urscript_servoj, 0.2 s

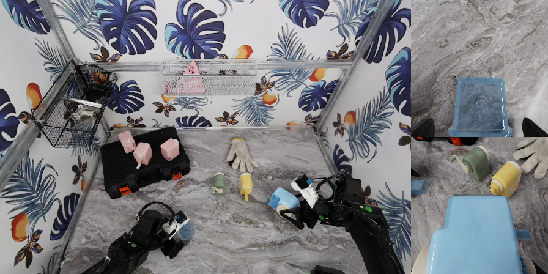R joints -13 54 44 -54 -47 -41, 221 -230 175, 45 64 -62, 69 -69 -22, 80. L joints -27 57 10 0 20 20, 192 146 29, 41 -58 -71, -81 -58 1, 82. Camera -96 56 872, 67 -1 -74, -2 -100 0
servoj([-0.2251, 0.9371, 0.7648, -0.9505, -0.8192, -0.7242]) # right
rq_move(34) # right
servoj([-0.4770, 0.9990, 0.1716, -0.0087, 0.3448, 0.3538]) # left
rq_move(28) # left

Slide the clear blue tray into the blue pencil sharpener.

rq_move(148) # right
servoj([-0.4939, 1.0695, 0.1296, 0.1152, 0.3290, 0.3359]) # left
rq_move(27) # left
